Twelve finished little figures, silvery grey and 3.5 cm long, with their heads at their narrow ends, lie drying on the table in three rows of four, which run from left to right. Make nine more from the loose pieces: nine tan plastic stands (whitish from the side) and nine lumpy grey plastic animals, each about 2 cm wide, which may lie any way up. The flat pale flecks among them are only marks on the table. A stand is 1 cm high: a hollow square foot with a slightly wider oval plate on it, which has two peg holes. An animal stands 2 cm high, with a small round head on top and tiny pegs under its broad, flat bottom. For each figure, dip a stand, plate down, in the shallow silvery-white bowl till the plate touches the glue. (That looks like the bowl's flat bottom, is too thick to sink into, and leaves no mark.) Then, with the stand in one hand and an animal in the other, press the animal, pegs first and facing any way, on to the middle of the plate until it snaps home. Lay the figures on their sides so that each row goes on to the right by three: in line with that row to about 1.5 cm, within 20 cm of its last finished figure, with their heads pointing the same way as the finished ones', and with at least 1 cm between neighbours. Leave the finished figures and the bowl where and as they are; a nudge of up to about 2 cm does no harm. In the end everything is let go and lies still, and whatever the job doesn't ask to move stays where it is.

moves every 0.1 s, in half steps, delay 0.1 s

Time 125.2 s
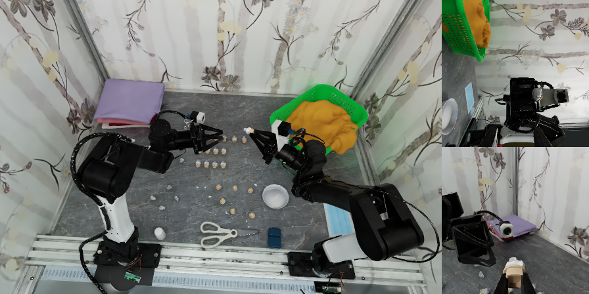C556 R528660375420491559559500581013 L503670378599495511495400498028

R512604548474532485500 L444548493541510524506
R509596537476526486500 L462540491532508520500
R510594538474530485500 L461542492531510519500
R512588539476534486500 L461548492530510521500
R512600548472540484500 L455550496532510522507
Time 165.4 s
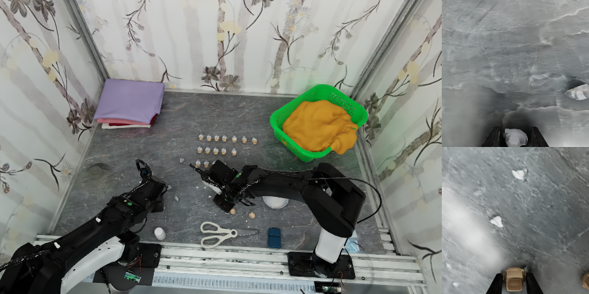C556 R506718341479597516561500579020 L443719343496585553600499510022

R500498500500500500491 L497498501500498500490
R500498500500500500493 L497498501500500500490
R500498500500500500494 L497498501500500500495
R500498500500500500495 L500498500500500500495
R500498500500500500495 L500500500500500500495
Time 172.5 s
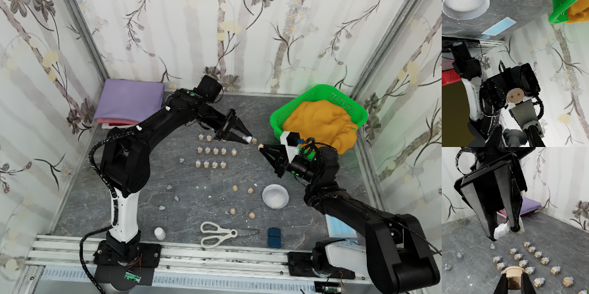C556 R536667366417503556556507583013 L526661368587536465547467582020

R492448489525496512500 L507494508
R494466488519496507500 L503496508
R495478491513498504500 L504498506504500495500
R495484491510498503500 L504498506506500496500
R496488494510498503500 L502498505506500496500
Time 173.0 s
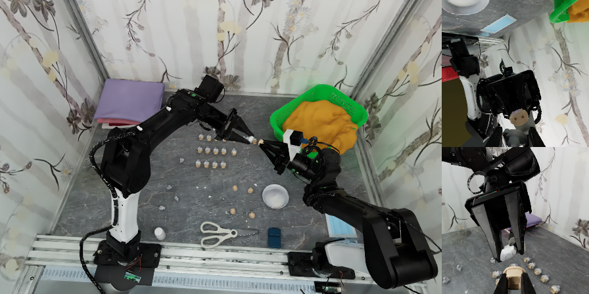C556 R535661366416494554554502584013 L527661368587535465546469583020

R496490494508498502500 L502500505
R497492496
R499496497
hold
hold
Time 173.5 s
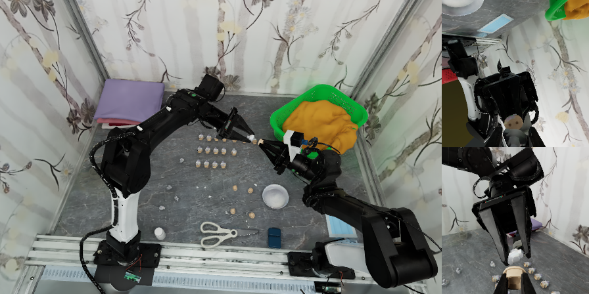C556 R534659365416491553553499585013 L527660369588534466546466582020

L498504499
hold
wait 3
L501502498
L502502496
L504502495
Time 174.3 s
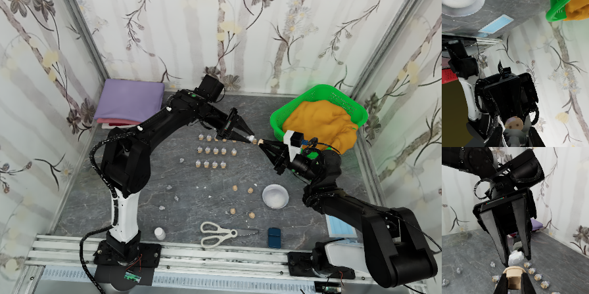C556 R534659365416490553553499585013 L527661369587534466546466582020

L507500495
L510496494
L510492494
L509488495
L508488497
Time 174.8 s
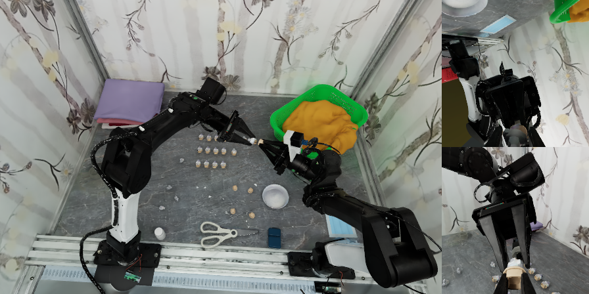C556 R534659365416491553553499585013 L528662368587534465546468583020

L505488498
L503488499
L501490498
L501490498
L501490498
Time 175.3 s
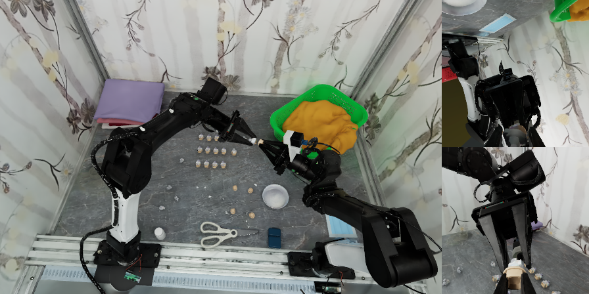C556 R534659365416491553553500585013 L529662368587534464546468583020

L501488498
L500488500
L498488499
L497490501
L499494502
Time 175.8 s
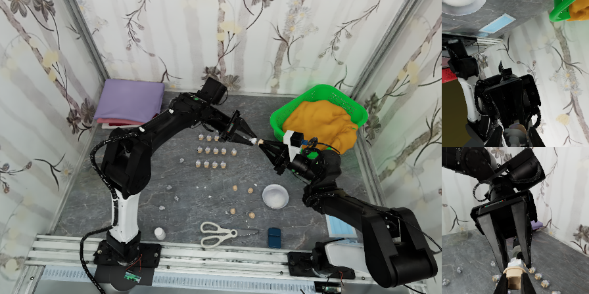C556 R534660365416491553553500585013 L529661367587534465546467583020

hold
hold
L503500499
L505500498
L512498493
L519498489
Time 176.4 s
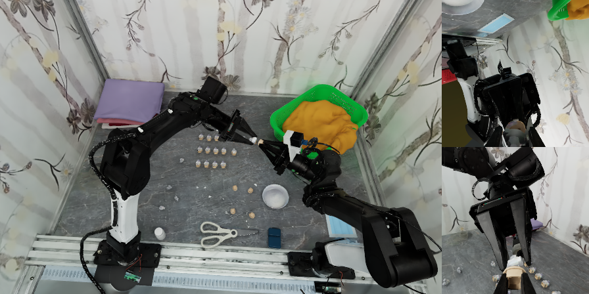C556 R534660365416491553553500585013 L529661367587535466546466582020

L523496484
L526496484
R498496499 L519496489
R498496499 L516498490
R498496499 L520496485
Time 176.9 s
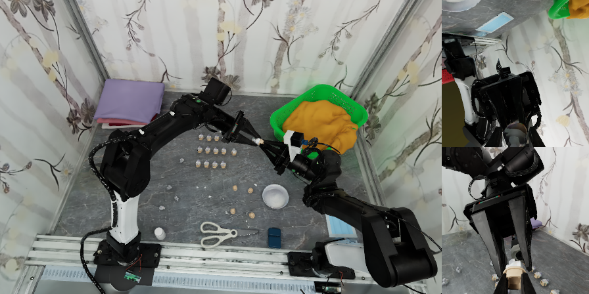C556 R535660365416491553554500584013 L532660366587535467545467583020

R496496498 L514498489
R496496498 L509498491
R496496498 L506500492
R496496498 L503500495
R496496498 L497500496
R496496498 L497500496
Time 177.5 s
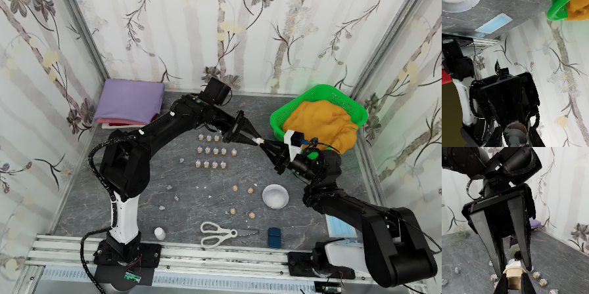C556 R535660365416491554554500584013 L532660366588536468544467584020

R496496498
R498496499
R498496499
R498496499
R500496500
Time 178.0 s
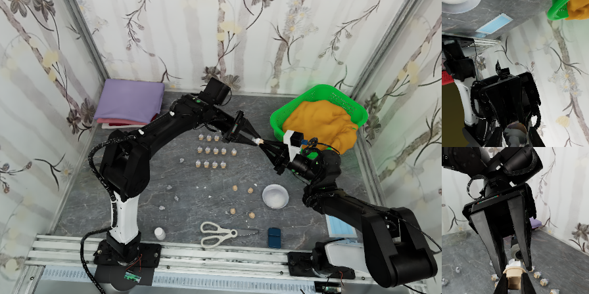C556 R535660365416492554554500584013 L532660366588536467545466583019

R500496500
R502496501
R502496501
R502496501
hold
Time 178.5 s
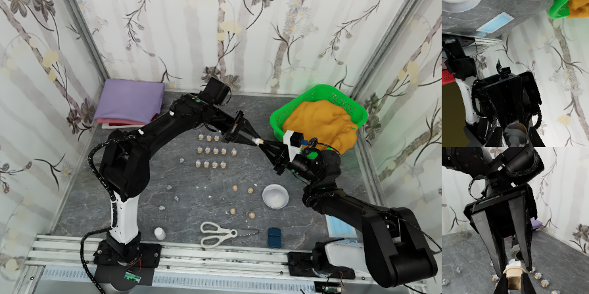C556 R534660365416491553553500584013 L532660366587535467545466583019

hold
L504502502
L504504502
L502504501
L502504501
